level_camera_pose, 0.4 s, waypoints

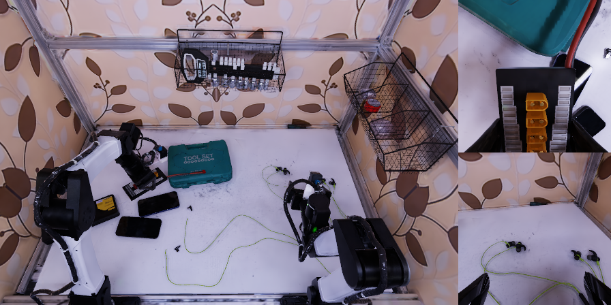R 266 783 505, 10 26 96, 99 3 -12, 93. L -285 798 534, 19 98 9, 65 -5 -76, 64. Camera 895, 0 77 64, 100 -1 0
R566696376510526596599503488093 L429699384519598509565495424064

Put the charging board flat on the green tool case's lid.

L464697407513597519584499445045
